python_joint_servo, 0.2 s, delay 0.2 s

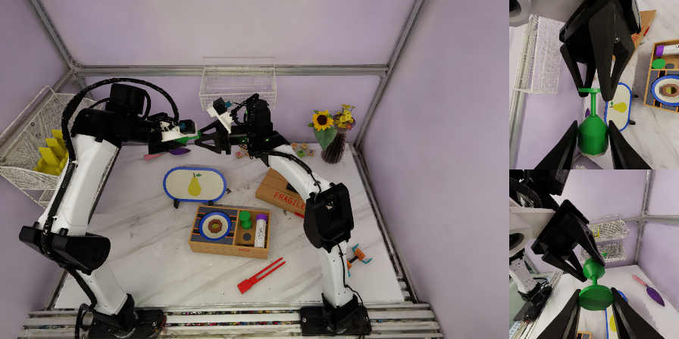R joints 27 120 111 1 -64 1, 418 84 364, -2 100 -6, 99 1 -13, 39. L joints -14 104 129 -72 21 74, 410 137 371, 52 -51 -69, -82 -7 -57, 38. Camera -125 -61 881, 63 -2 -77, -2 -100 0
right.servo_j([0.464, 2.086, 1.941, 0.026, -1.121, 0.013])
right.gripper.move(0.039)
left.servo_j([-0.243, 1.823, 2.243, -1.265, 0.375, 1.287])
left.gripper.move(0.038)

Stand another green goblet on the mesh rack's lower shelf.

right.servo_j([0.466, 2.084, 1.941, 0.021, -1.118, 0.010])
right.gripper.move(0.060)
left.servo_j([-0.244, 1.813, 2.216, -1.244, 0.347, 1.287])
left.gripper.move(0.031)
